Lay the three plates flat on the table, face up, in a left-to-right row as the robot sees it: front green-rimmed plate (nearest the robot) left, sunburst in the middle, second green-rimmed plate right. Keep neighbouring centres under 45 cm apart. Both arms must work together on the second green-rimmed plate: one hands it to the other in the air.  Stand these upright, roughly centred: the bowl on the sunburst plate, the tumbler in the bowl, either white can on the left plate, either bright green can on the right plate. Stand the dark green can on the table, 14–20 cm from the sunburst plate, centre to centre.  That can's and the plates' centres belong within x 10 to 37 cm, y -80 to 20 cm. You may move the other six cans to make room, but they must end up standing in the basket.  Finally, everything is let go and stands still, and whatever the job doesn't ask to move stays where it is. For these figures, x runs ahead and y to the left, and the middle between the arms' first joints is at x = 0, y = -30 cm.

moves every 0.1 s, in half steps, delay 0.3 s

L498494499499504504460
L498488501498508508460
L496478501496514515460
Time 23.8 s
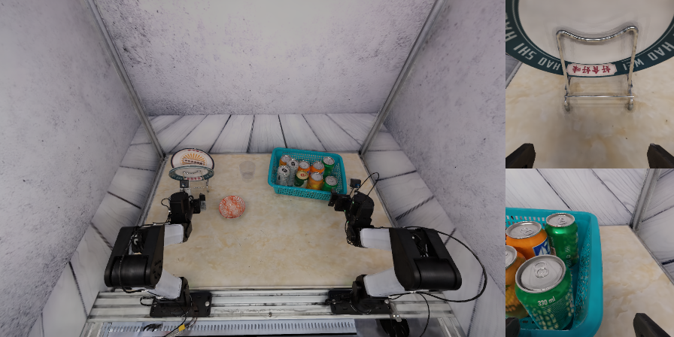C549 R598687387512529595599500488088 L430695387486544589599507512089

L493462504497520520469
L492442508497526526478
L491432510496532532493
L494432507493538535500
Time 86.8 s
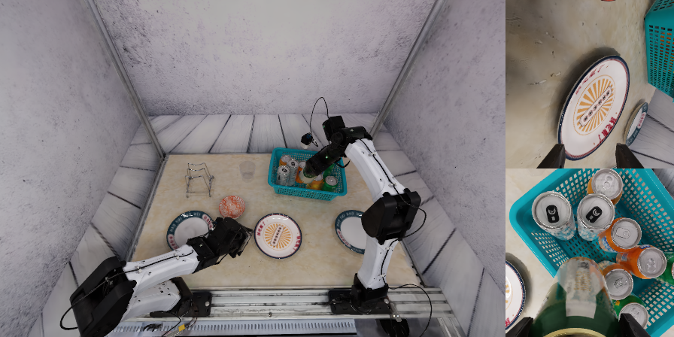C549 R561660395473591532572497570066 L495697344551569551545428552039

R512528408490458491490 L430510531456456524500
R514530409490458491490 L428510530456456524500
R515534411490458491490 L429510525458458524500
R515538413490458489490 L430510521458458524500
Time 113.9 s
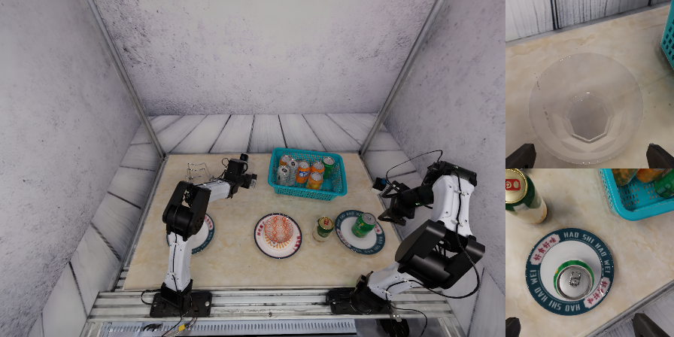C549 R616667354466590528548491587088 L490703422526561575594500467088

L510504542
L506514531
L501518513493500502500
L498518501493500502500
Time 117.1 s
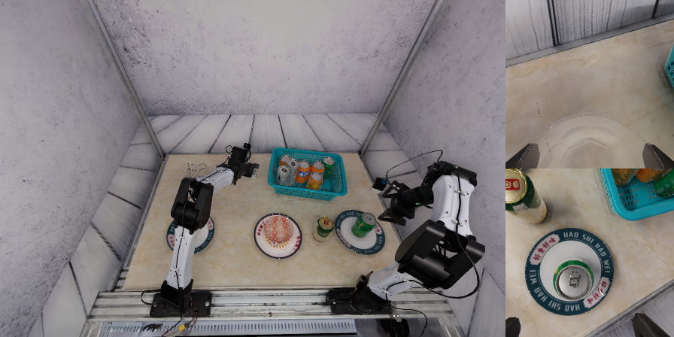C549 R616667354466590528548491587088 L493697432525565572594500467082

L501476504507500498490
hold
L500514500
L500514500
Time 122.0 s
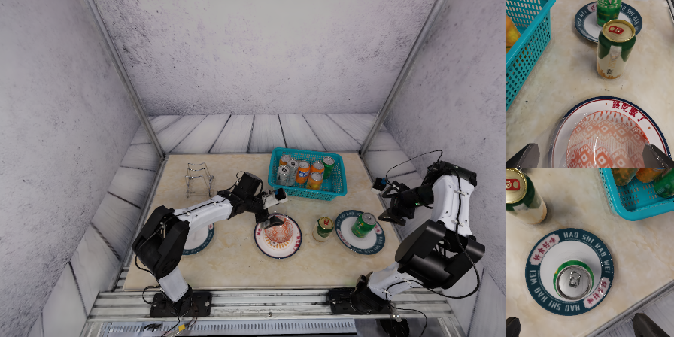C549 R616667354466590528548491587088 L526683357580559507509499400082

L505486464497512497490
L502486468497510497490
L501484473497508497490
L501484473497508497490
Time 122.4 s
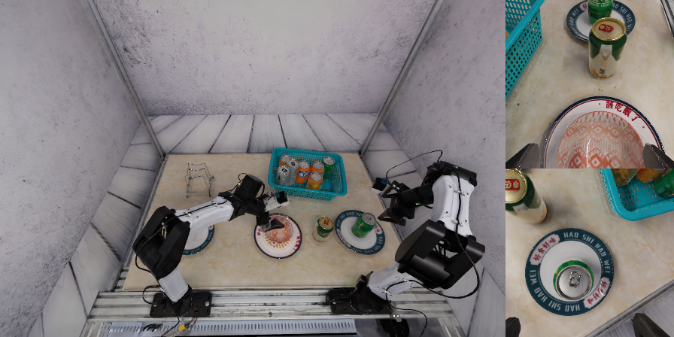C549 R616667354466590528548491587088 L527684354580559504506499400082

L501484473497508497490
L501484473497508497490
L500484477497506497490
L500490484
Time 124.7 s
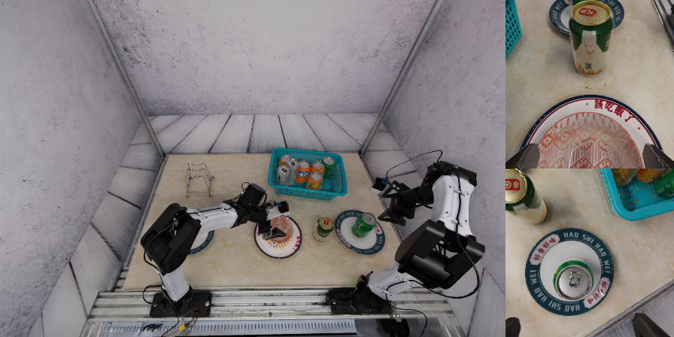C549 R616667354466590528548491587088 L530693351582557500501499400082

L500516506
L501518504
L499522502
L498516501
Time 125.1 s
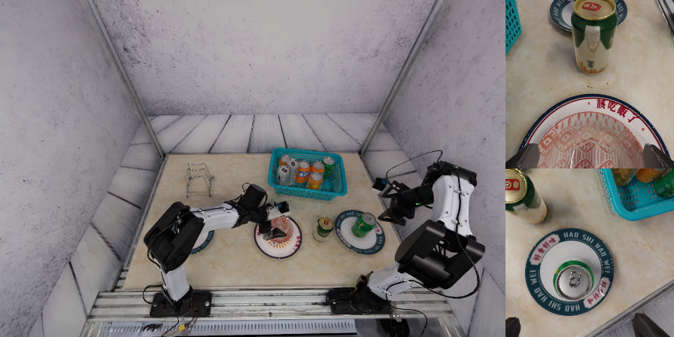C549 R616667354466590528548491587088 L530695352582558500502498400082

L499510502
L499504502
hold
L498504499499500502514
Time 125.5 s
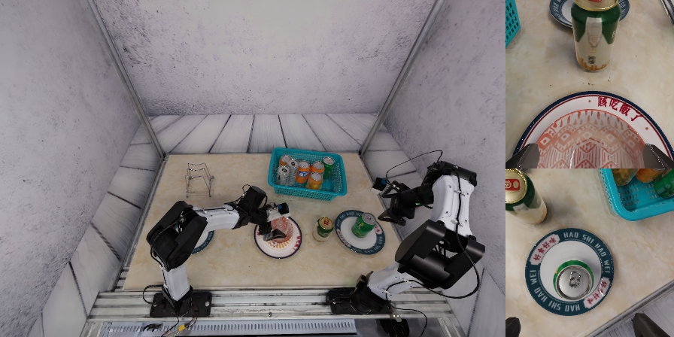C549 R616667354466590528548491587088 L530698352582558500502498400082

L498504499499500502508
L498502499499500502506
hold
L482502499
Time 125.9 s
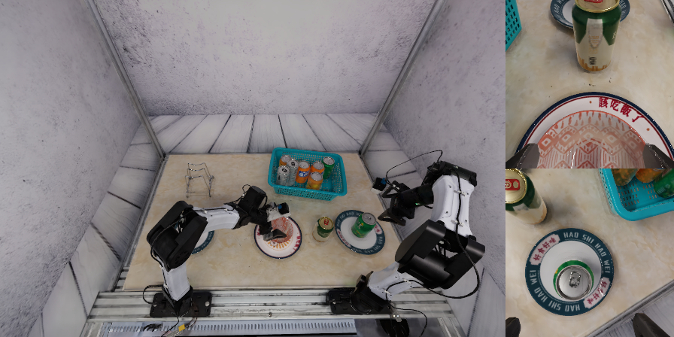C549 R616667354466590528548491587088 L530697352582557501502498400088

L465500499
L445492498
L433478497
L437436496
L446408492503506497500
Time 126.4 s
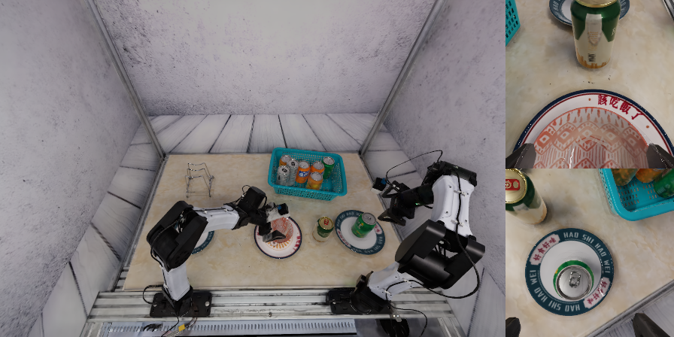C549 R616667354466590528548491587088 L527700351581559500503497400088

L464404505501502498486
L477408523498498501486
L493432542495494505492
L499454549492490506500
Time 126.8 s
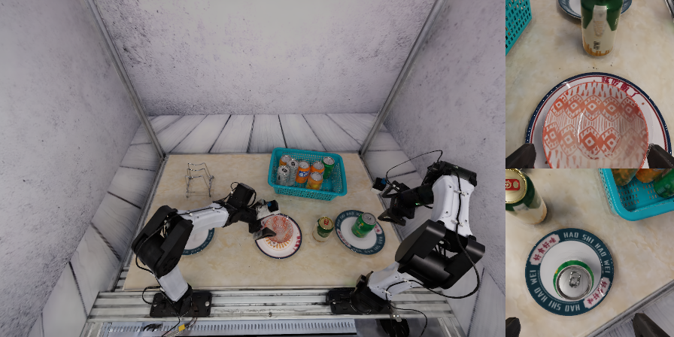C549 R616667354466590528548491587088 L519691353580559503505499400082

L502478554489486510500
L502496561486482513500
L501496566488478515500
L501488573490476514500
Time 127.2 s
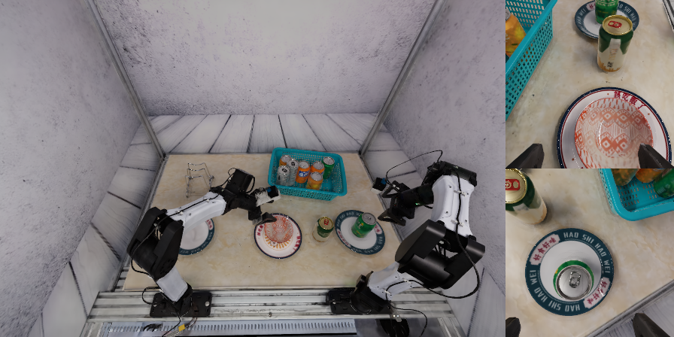C549 R616667354466590528548491587088 L521680361580559506508500400075

L501486575493476512500
L501488575493476512500
L499492572491476512500
L499492572491474512500
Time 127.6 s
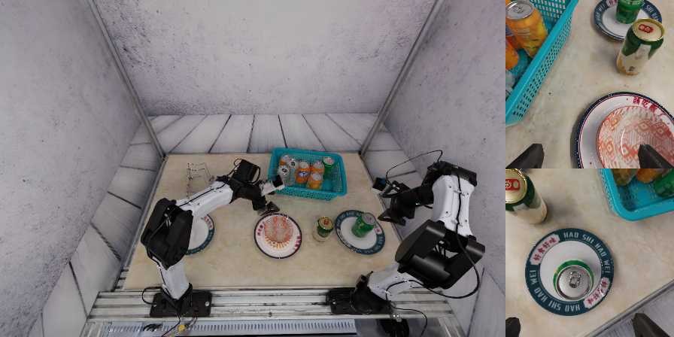C549 R616667354466590528548491587088 L523679370577564510515497401075

L499490572493474512500
L499488574493474512500
L499490574493472512500
L497492572493472511500
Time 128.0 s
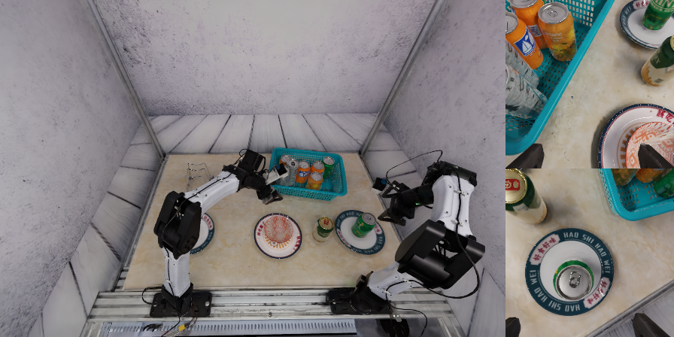C549 R616667354466590528548491587088 L526677383572567518527497404075

L495496571493472511500
L495496567493474511500
L491498549494478509500
L489502541494480509500
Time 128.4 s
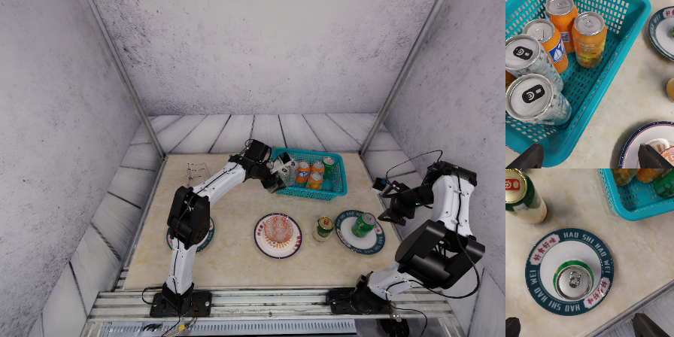C549 R616667354466590528548491587088 L529675395567570525537498407075

L487502534494482507500
L492500537497482505500
L491502533497484505500
L491502527497488505500
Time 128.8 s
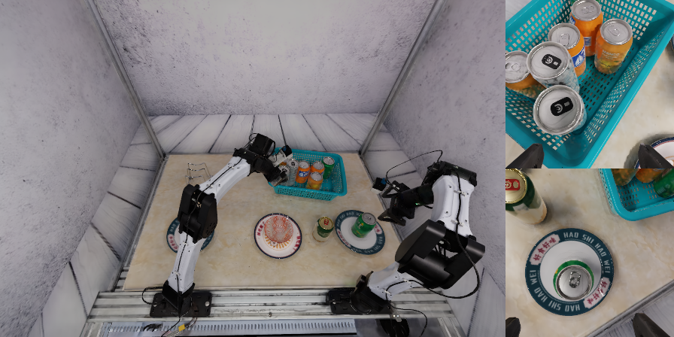C549 R616667354466590528548491587088 L531674402563572530545498411075

L490500522497488503500
L490500520497490503500
L492500523497490503500
L493500525499490504500
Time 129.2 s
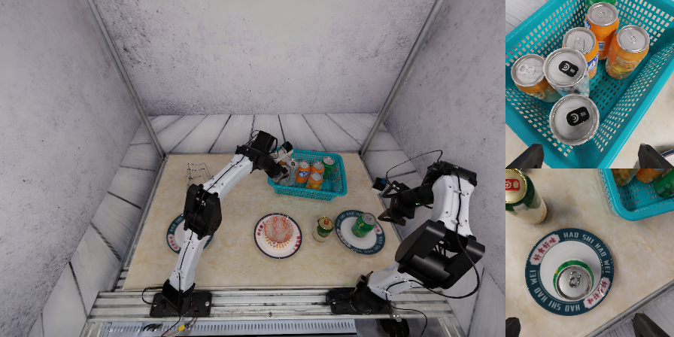C549 R616667354466590528548491587088 L531674406560572533549499413075

L491502518497490503500
L489504511497492503500
L488502507497494503500
L490500506
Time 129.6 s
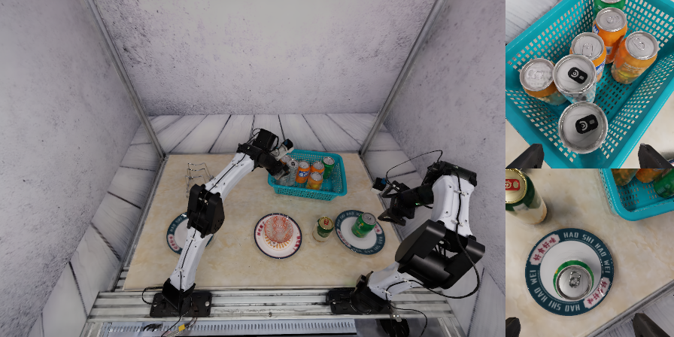C549 R616667354466590528548491587088 L532674409559573536552499415074

L490500506
L492502506
L492502506
L493502504
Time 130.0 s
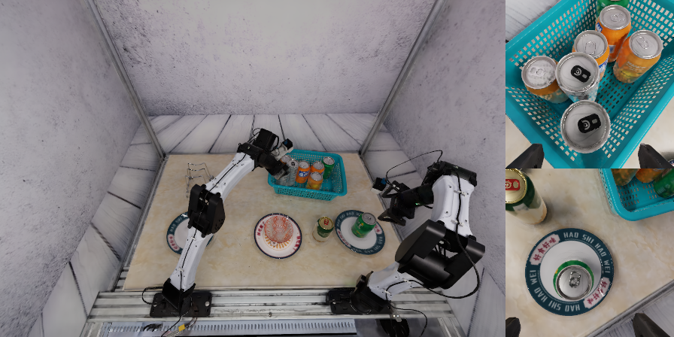C549 R616667354466590528548491587088 L531674409558573536553499415074

L493502504
L495500503
hold
hold
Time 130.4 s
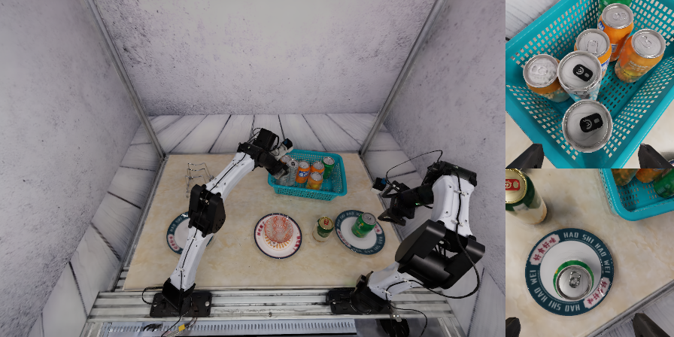C549 R616667354466590528548491587088 L531674409557574536554499416074

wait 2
L512508507500498500500
L524518517499496502500
L534538521497494505500
L535558518494494509500
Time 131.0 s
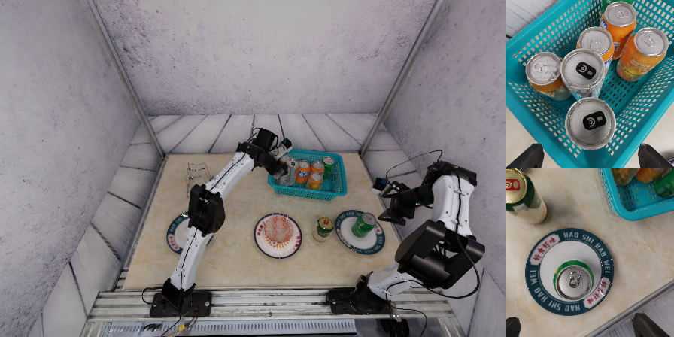C549 R616667354466590528548491587088 L530674410557574536555499416074

L524570502489496510500
L517574490489500510500
L508562486492500508500
L504570486491500510500
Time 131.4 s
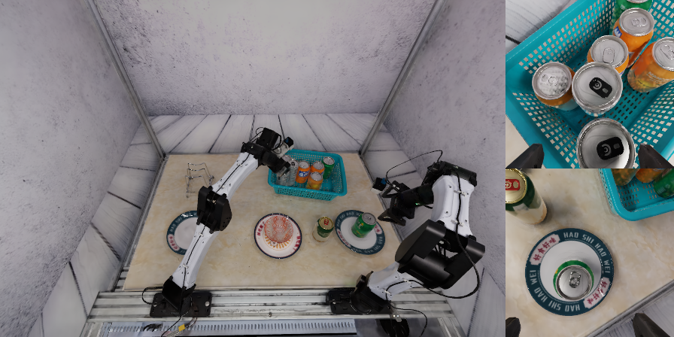C549 R616667354466590528548491587088 L534680416554575539558500418074

L496570484490500514500
L490570483490500516500
L486570482487500517500
L483570479487500519500
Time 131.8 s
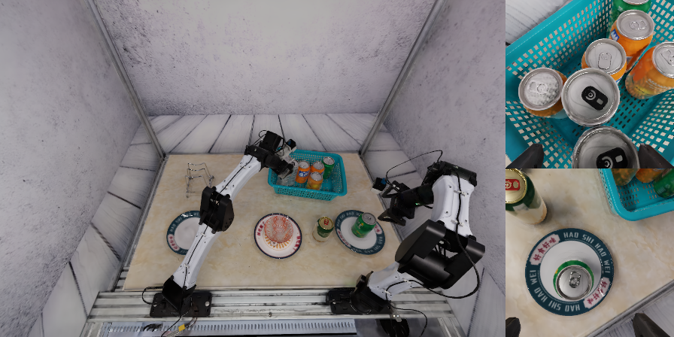C549 R616667354466590528548491587088 L537681417558572539557499418074

L483570479487500519500
L483570479485500519500
L483568479487500519500
L482566481487500519500
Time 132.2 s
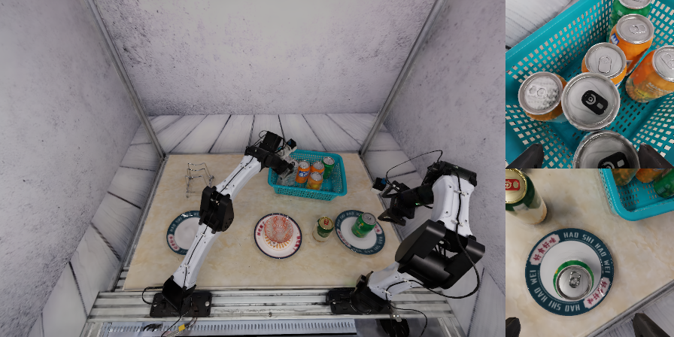C549 R616667354466590528548491587088 L538681417558571540557499418074

L482566481487500519471
L480564480487498519471
L477566484487498519484
L474566487487496519500
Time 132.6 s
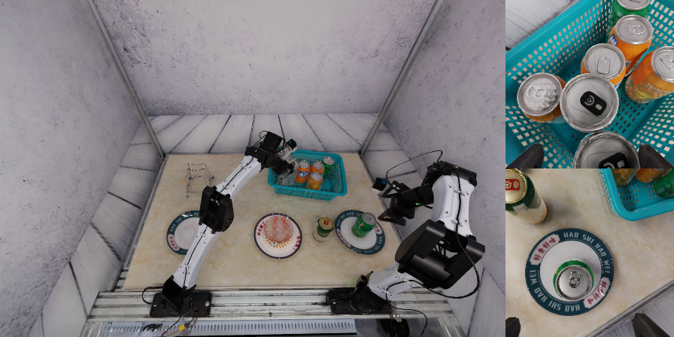C549 R616667354466590528548491587088 L539681416559570540557499418062

L472566488485496519500
L472566488485496519500
L470548488487496517500
L470530488488496515500
